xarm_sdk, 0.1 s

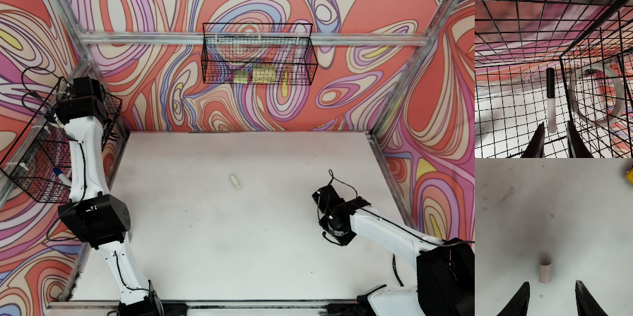R 244 -273 55, 26 -31 -91, -76 -66 1, 45. L 427 499 297, 33 50 -80, 94 -22 25, 22. Camera -119 56 880, 63 0 -78, 0 -100 0
right.set_servo_cartesian([244.1, -273.0, 54.6, 179.6, -23.8, -48.9])
right.set_gripper_position(431)
left.set_servo_cartesian([427.3, 499.2, 296.7, 162.5, -33.3, 86.6])
left.set_gripper_position(210)

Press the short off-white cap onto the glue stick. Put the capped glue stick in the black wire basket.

right.set_gripper_position(440)
left.set_servo_cartesian([405.8, 470.0, 335.3, 158.1, -37.6, 89.0])
left.set_gripper_position(209)
